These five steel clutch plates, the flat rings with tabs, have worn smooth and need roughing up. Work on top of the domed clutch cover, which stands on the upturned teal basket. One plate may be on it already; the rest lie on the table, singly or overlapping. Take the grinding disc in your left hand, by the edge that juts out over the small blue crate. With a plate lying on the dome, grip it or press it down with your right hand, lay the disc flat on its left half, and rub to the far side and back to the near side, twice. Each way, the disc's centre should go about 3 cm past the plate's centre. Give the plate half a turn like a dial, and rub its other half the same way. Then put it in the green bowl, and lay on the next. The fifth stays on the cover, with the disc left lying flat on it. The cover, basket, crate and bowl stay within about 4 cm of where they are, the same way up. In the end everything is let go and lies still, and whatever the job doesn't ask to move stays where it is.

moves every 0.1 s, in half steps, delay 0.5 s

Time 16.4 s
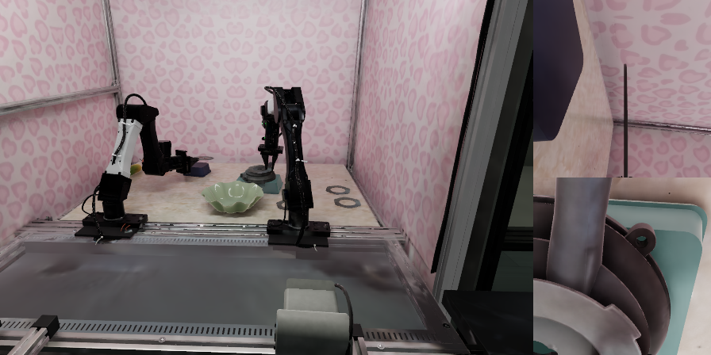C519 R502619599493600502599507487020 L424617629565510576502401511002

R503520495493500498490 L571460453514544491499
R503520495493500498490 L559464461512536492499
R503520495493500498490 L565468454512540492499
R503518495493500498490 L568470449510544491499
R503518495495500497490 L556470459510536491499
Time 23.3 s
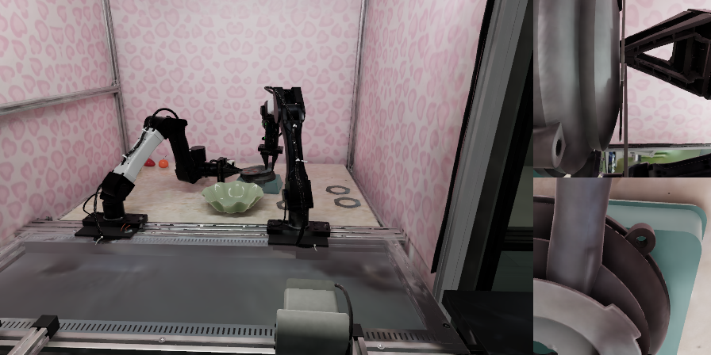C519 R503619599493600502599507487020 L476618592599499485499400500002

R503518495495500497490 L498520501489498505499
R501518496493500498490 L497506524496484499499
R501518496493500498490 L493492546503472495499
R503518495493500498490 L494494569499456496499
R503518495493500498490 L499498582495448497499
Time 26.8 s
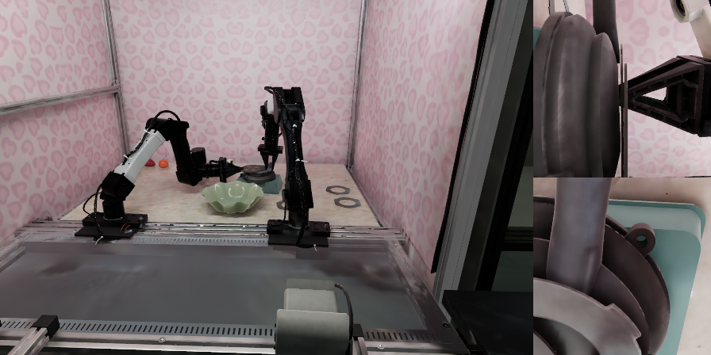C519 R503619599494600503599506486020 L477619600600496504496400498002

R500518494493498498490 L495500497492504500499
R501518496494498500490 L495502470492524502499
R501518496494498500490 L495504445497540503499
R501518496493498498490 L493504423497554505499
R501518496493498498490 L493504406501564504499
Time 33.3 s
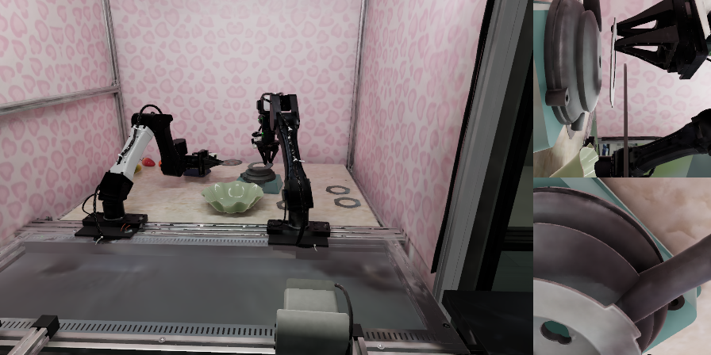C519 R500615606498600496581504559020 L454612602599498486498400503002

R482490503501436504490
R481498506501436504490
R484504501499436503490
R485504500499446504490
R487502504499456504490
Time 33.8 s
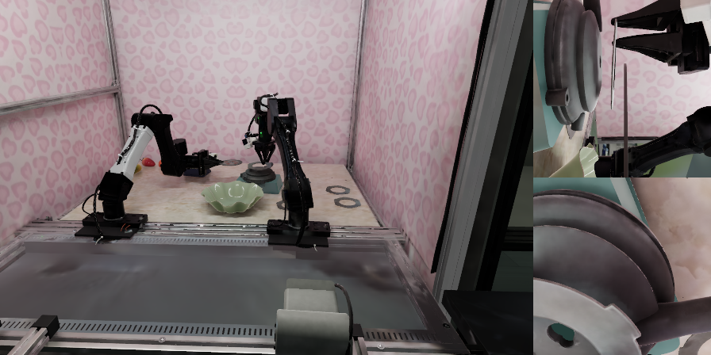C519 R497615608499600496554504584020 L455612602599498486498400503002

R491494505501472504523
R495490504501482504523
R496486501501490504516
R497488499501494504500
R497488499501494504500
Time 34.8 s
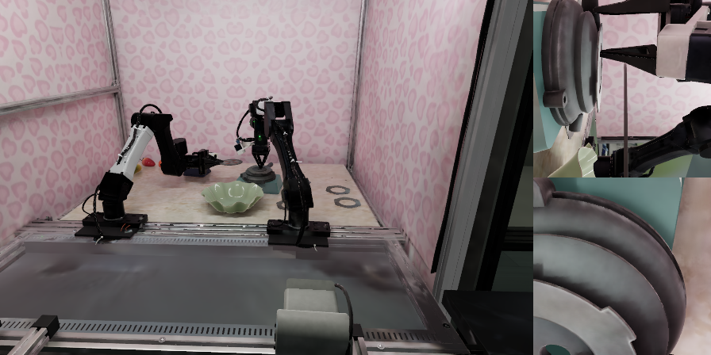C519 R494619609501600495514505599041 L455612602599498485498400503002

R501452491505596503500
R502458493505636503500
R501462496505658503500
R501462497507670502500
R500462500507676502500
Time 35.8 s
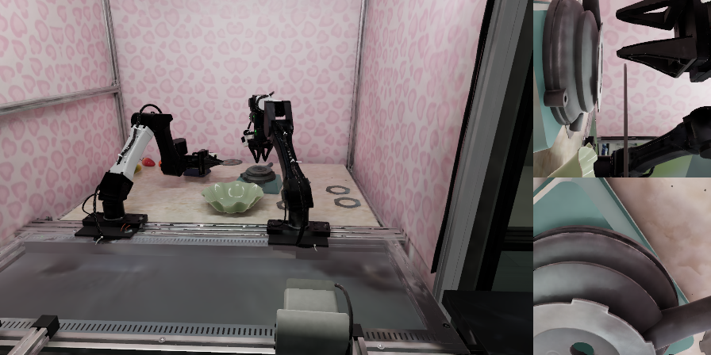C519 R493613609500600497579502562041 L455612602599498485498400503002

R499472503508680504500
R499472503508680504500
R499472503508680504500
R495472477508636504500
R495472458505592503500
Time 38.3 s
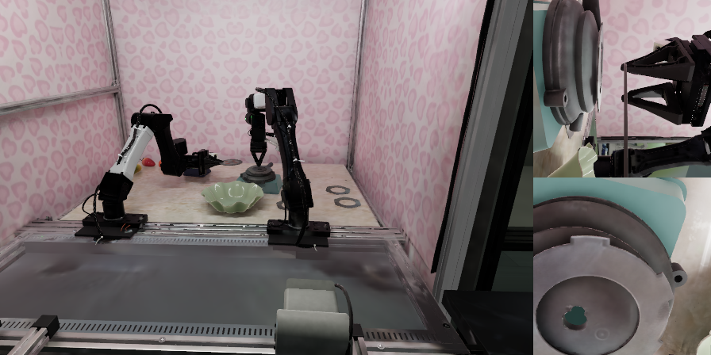C519 R492611594501600496504496400041 L455612602599498485498400503002

R503506501
R503504501
hold
hold
R501508497502502499500
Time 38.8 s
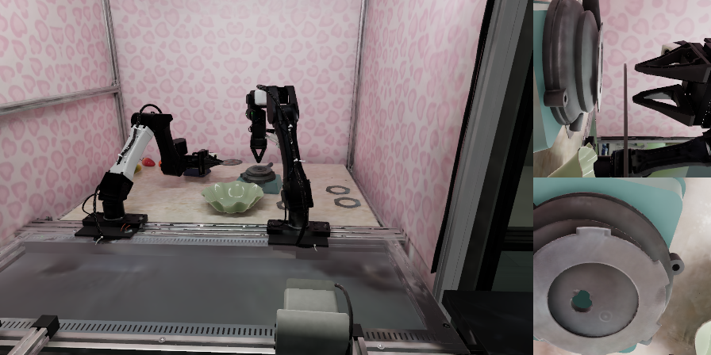C519 R492608594500600500502500400041 L455612602599498485498400503002

R502512493504502499500
R503514489506504498500
R502504493511506501500
R501498497515506502500
R499498498516506499500
R500502500516506499500
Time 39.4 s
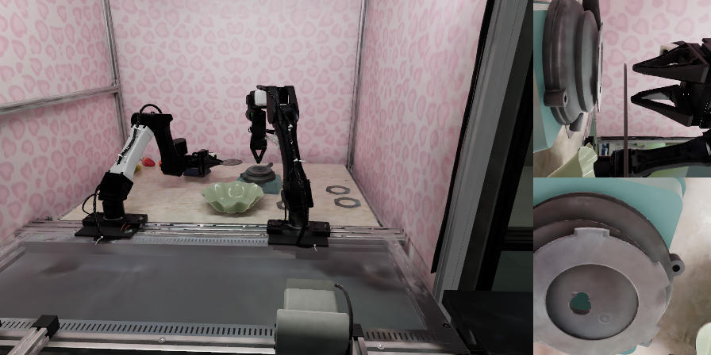C519 R492609594500600499501499400041 L455612602599498485498400503002

R498506501514506498500
R500506500514506498500
R500506500514506498500
R502504499516506497500
R499504504514504498500
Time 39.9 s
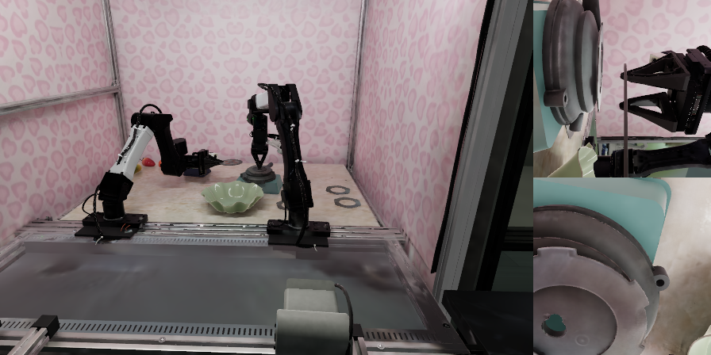C519 R493612590499600502497502400041 L455612602599498485498400503002

R499506509512502498500
R497510511510502497500
R499514511508500498500
R500514508505500496500
R500514506505500496500
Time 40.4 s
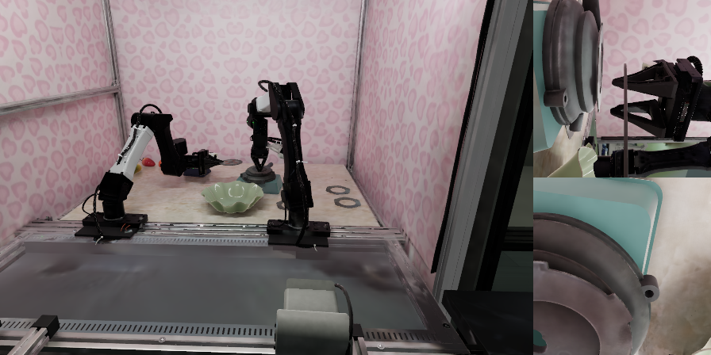C519 R494615587499600506494506400041 L455612602599498485498400503002

R500516506505500496500
R500518506
R500518506
R500520506
R500500500500500500500
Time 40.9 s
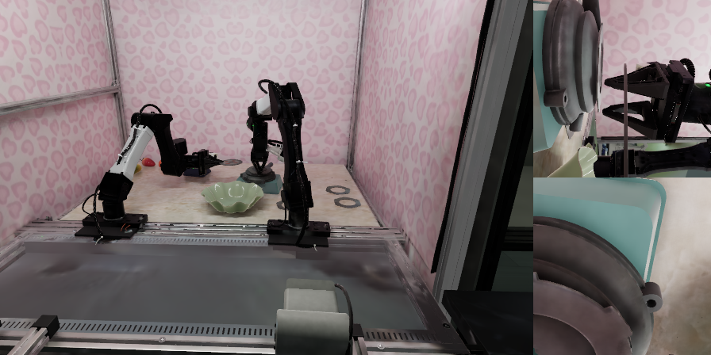C519 R494618588499600508492508401041 L455612602599498485498400503002

hold
hold
hold
R499504503
R499510503
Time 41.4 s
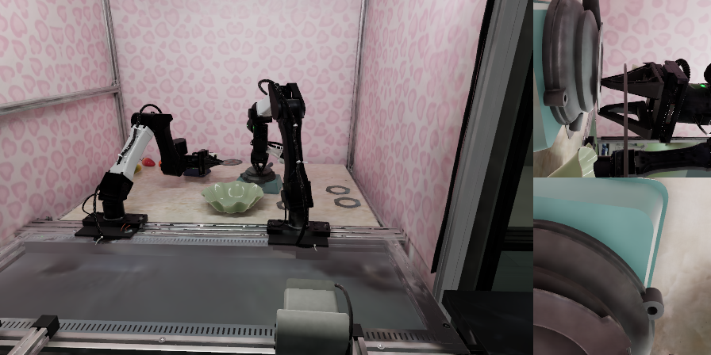C519 R494619588499600509492509401041 L455612602599498485498400503002

R499512503500500500491
R499514503500500500491
R500516500500500500488
R500516500500500500493
R501516497497500499480
R500516494497500499483
R502516493496500499490
R504516492495500497491
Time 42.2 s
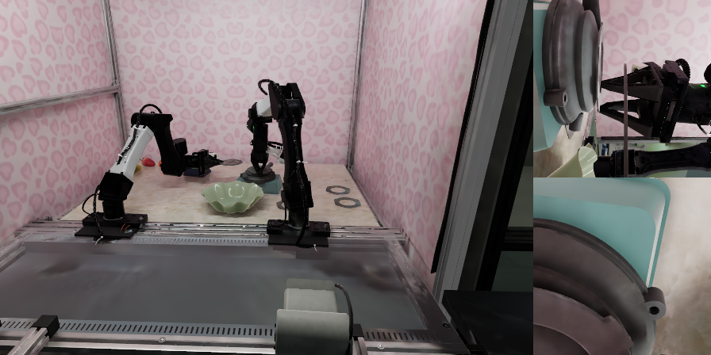C519 R493619588498599510492510401031 L455612602599498485498400503002

R504516492495500497491
R504516492
R504494492491500497490
R504474492487500498490
R503474495487500498490
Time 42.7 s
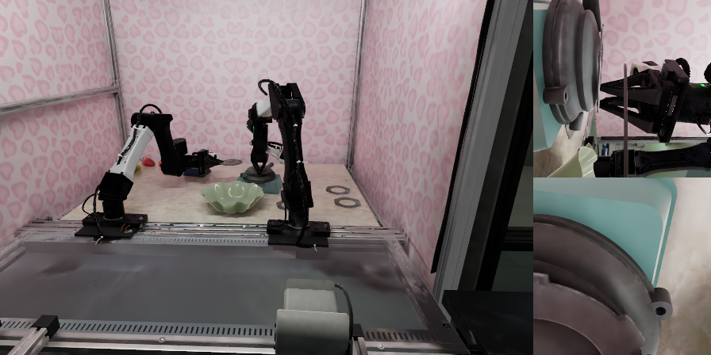C519 R493619589498599511492511401019 L455612602599498485498400503002

R500476500494500500490
R498486501
R498492501
R497492505
R498492507
R499492509
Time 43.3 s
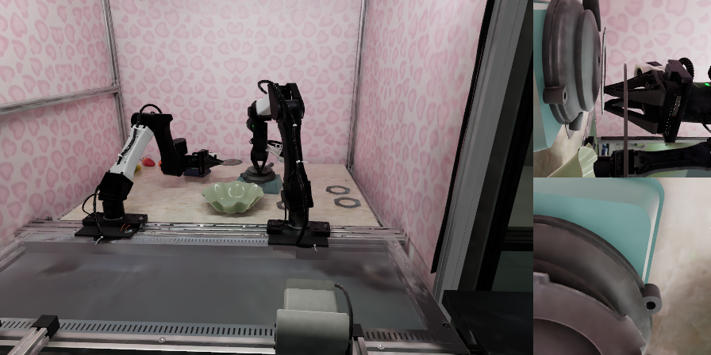C519 R493618588499600507492507401019 L455612602599498485498400503002

R498492507
R497496505
hold
hold
hold
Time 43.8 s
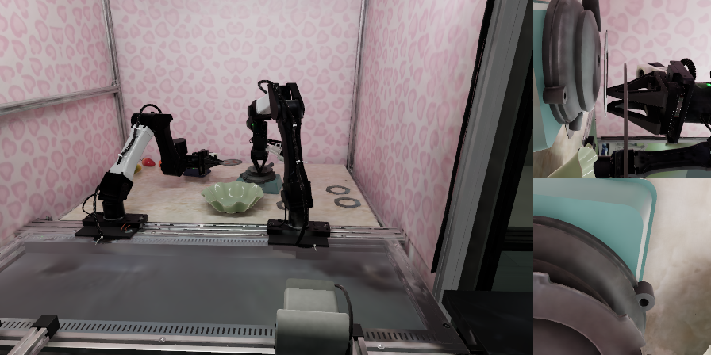C519 R493617587499600505492505400019 L455612602599498485498400503002

hold
hold
R501494502501496497490
R501490504500494494490
R508484504501478496490
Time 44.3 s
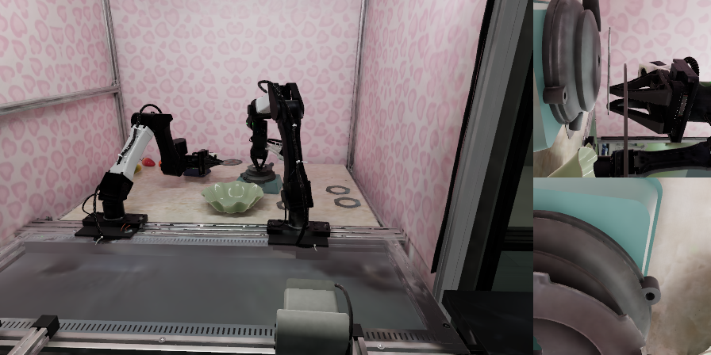C519 R493616588498600506492506400019 L455612602599498485498400503002

R516484505501462496490
R522490504501450496490
R523492505501442496490
R521494508501440497490
R518494509502436499490
R514496510502436499490
R514498512502436499490
R513498515500436500490
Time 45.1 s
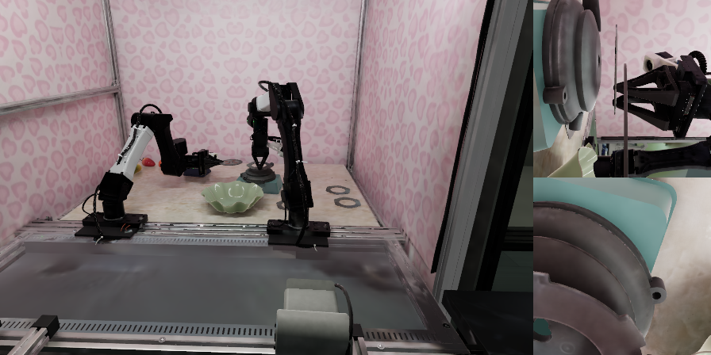C519 R494614589499600506508506400019 L455612602599498485498400503002

R511500515500436500490
R511500515501434502490
R511500513501434502490
R509500516501434502490
R508500518501436502490
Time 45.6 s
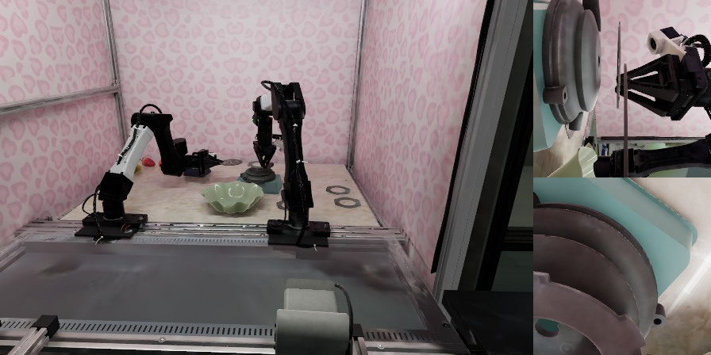C519 R498613591497600505542506409019 L455612602599498485498400503002

R504500520501436502490
R506500519501436502490
R503500518501436502490
R503500518501436502490
R503504516499436503490
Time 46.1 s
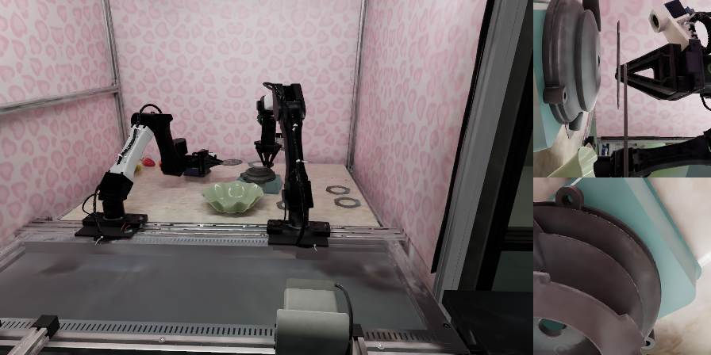C519 R500613594495600503572506430019 L455612602599498485498400503002

R503510516499436503490
R502514514499436503490
R502518512499436503490
R499516509501450502490
R497516505501464502490
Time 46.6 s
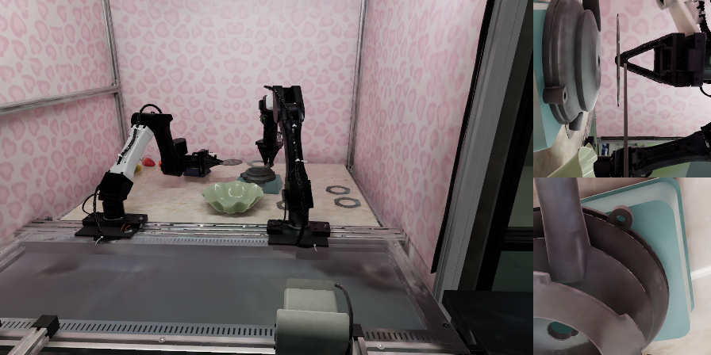C519 R501614598494600502592506461019 L455612602599498485498400503002

R497518503501478502490
R496522501501486502490
R497528497500492500490 L526498488
R498534492499496498490 L553498475
R497530490 L555498474
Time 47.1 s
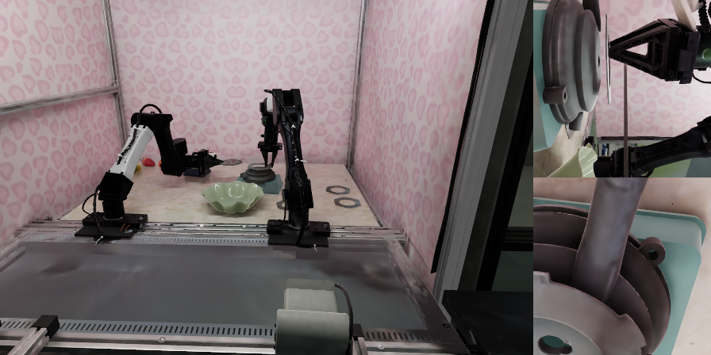C519 R502616601494600499600506493019 L455612602599498485498400503002

R500526494 L564498471
R500524494 L562496478
R500524492 L563496480
R500524492 L543496491
R500524492 L534506494502494499499
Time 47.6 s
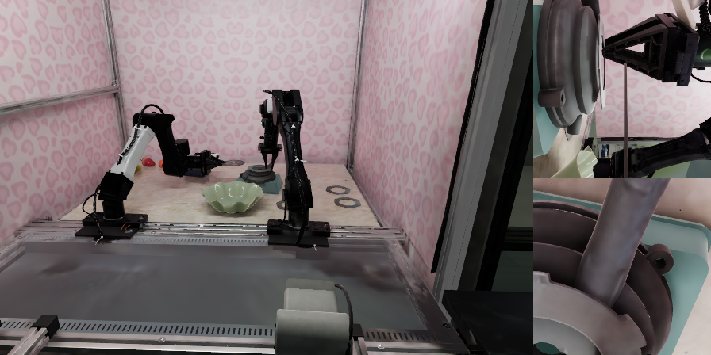C519 R502618601494600499600506499019 L459613600599498484498400503002

R500524492 L523514501501492497499
R500524492 L521522502501492497499
R500524492 L520528502501494497499
R500524492 L516532499
R500524492 L511534501
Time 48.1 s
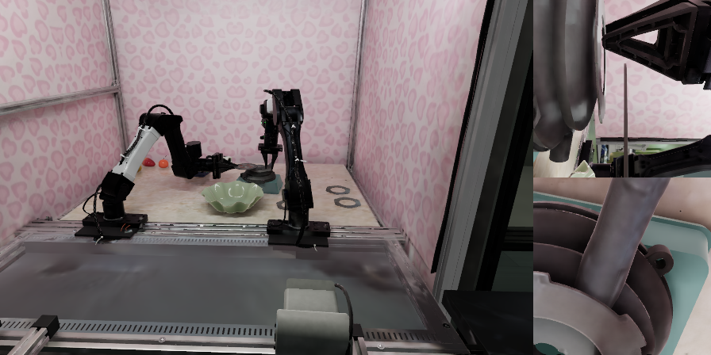C519 R502618601494600500600506500019 L472614593599498483499400504002

R500524492 L506528506501498502499
R500524492 L502528508
R500524492 L504530507503500503499
R500524492 L504536505
R500524492 L504536505
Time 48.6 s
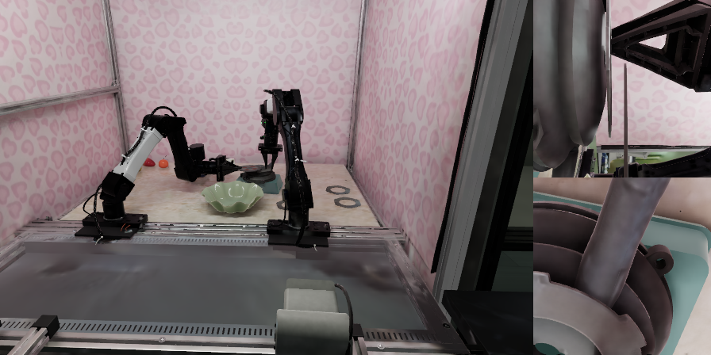C519 R502618601494600500600506500019 L475616592599498486498400504002

R500524492 L503534503
R500524492 L501534502495502506499
R500524492 L501534502495502506499
R500524492 L501534502494502506499
R500524492 L501534502494502506499
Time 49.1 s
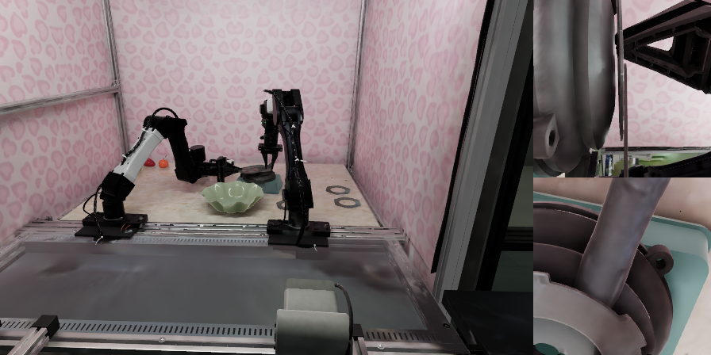C519 R502618601494600500600506500019 L475617592599498487498400501002

R500524492 L500532500492502507499
R501524489 L499530498492500507499
R500524485493498498490 L497528497489500505499
R498524486493498498490 L497528497489500505499
R498522486493498498490 L497526497489500505499
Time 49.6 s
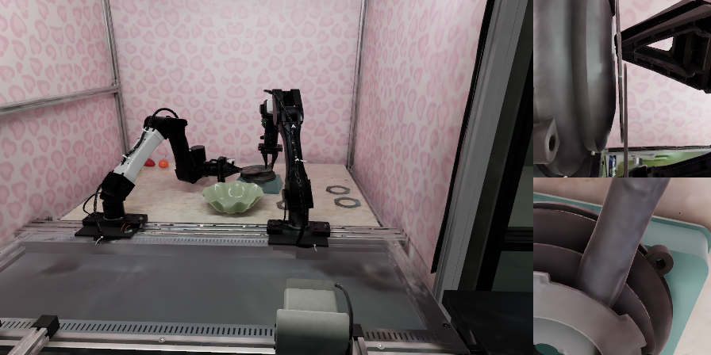C519 R502618602494600500600506500019 L476618593599498487498400499002

R498522486494498500490 L497524497487500506499
R498522486494498500490 L497524497488500508499
R498522486494498500490 L497524497488500508499
R498522486494498500490 L495508523494486502499
R498522486494498500490 L492494549501470496499
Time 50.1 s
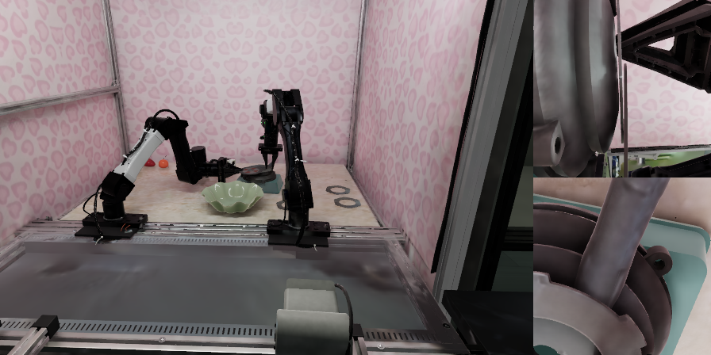C519 R503618602495600501600505500019 L476618593599498487497400497002

R498522486494498500490 L494496569498456494499
R498522486494498500490 L498498589494442495499
R498522486492498500490 L499500597492434496499
R498522486492498500490 L498500601491430497499
R499522484492498500490 L497500583492438496499
R497522484492498500490 L496500568493450498499
R497522484492498500490 L495500550492462496499
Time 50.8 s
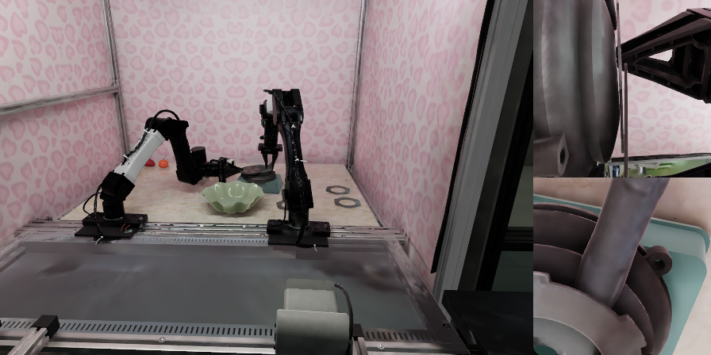C519 R503618602496600502600504500019 L476618596600497494497400496002

R497522484492498500490 L493500538491472497499
R497522484492498500490 L492502507491496499499
R497522484492498500490 L492504480492518500499
R497524484492498500490 L490504455494536502499
R497522484492498500490 L490506434497550503499
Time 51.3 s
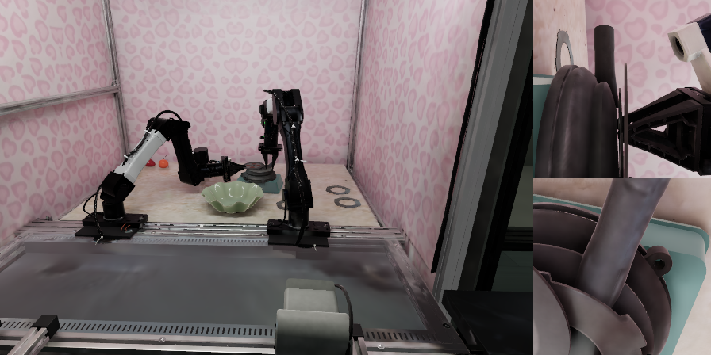C519 R503618602496600502600504499019 L478618607597495522496400499002

R497522484492498500490 L490504415501560504499
R497522484492498500490 L492504402503564503499
R497524484492498500490 L492502402505562503499
R497524484492498500490 L490500407505556503499
R497522484492498500490 L491498425506544500499
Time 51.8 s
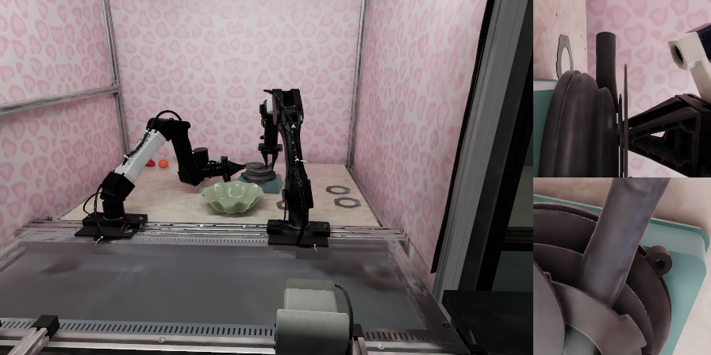C519 R503618602496600502600504499019 L478618607598495520495400501002

R497524484492498500490 L490496442506532500499
R497524484492498500490 L493494458508522498499
R497524484492500500490 L494492466511516496499
R497524484492500500490 L495494497508500498499
R497524484492500500490 L495496525504484499499
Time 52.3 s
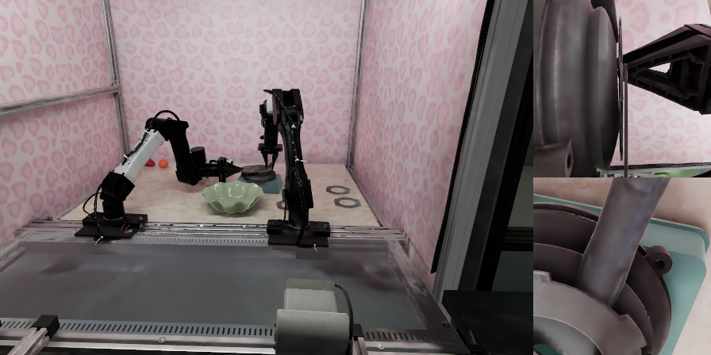C519 R503618602496600502600504500019 L476618596600496493496400499002

R497524484492500500490 L495494550499470498499
R497524484492500500490 L496496568497456499499
R497522484492500500490 L500496586495444497499
R497524484492498500490 L501496596493434498499
R497522484492498500490 L500498594491434499499
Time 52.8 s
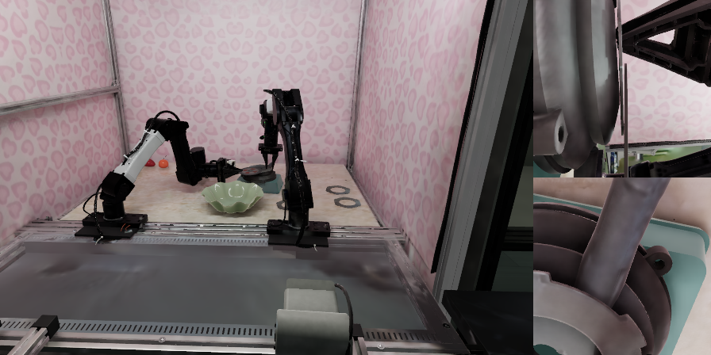C519 R503618602496600502600504500019 L475619592599496485496400497002

R497524482492498500490 L499498590493434498499
R497524482492498500490 L496498573493446498499
R497524482490498501490 L493498557493458498499
R497524482490498501490 L492498542491468499499
R497524482490496501490 L492498534491476499499
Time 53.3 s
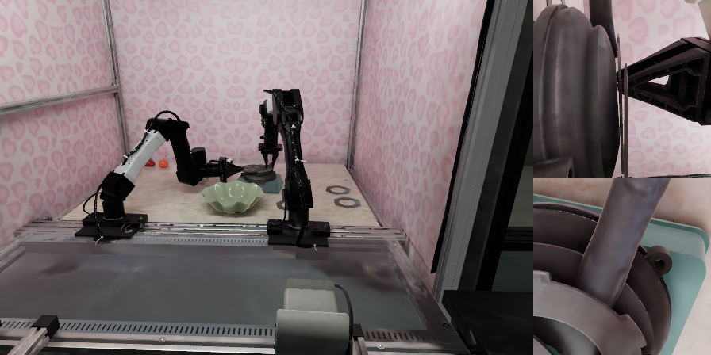C519 R503618603496600502600504500019 L477618600600495504495400497002

R497524482490496501490 L492500507492498500499
R497524482490496501490 L492502480492518502499
R497524482490496501490 L490504455495536504499
R497524482490496501490 L490506434495550504499
R497524482490498501490 L490504415497560505499
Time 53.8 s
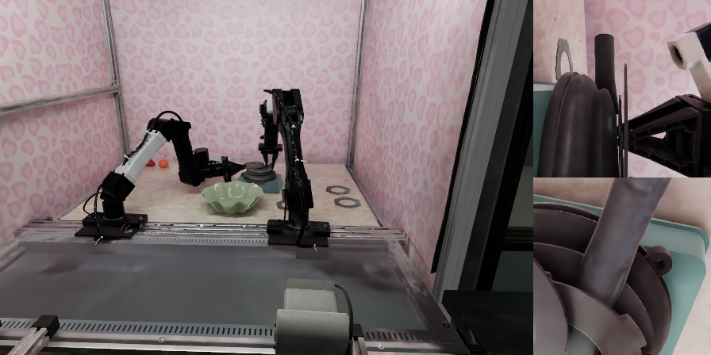C519 R503618603496600503600504499019 L478618608597495525495400499002

R497524482490498501490 L493502404499562504499
R497524482492498500490 L495502416499552504499
R497524482492498500490 L494500420501548504499
R497524482492498500490 L493498425503544501499
R497524482492500500490 L492498433501538502499
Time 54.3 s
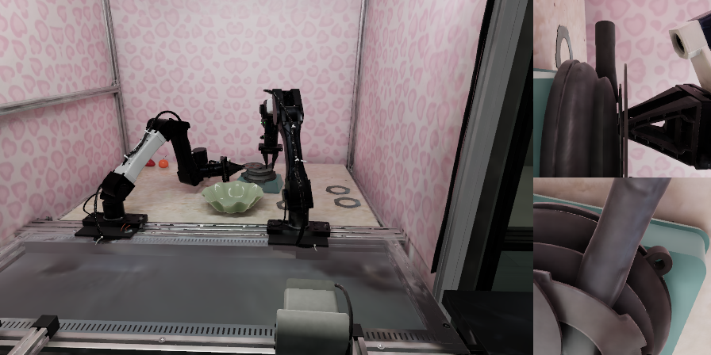C519 R503618603496600503600504500019 L477618605599495515495400500002

R497524482492500500490 L492496448503530501499
R497524482492500500490 L493494458504522501499
R497524482492500500490 L494492466508518498499
R497524482490500501490 L495492470510514497499
R497524482490500501490 L497476484502506499499
